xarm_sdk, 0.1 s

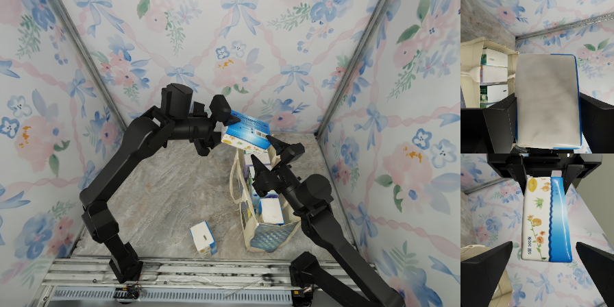R 257 -136 427, 82 54 20, 3 -39 92, 86. L 302 -51 461, 43 -82 -37, 4 -39 92, 51. Camera -126 -51 867, 63 1 -77, 3 -100 1
right.set_servo_cartesian([257.2, -136.3, 426.9, 77.8, -19.5, 127.6])
right.set_gripper_position(847)
left.set_servo_cartesian([302.4, -51.0, 461.1, 111.8, -7.9, 24.4])
left.set_gripper_position(503)

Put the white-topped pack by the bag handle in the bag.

right.set_servo_cartesian([270.4, -130.7, 430.9, 77.7, -19.8, 127.8])
right.set_gripper_position(850)
left.set_servo_cartesian([302.7, -50.8, 461.1, 111.8, -7.8, 24.5])
left.set_gripper_position(97)
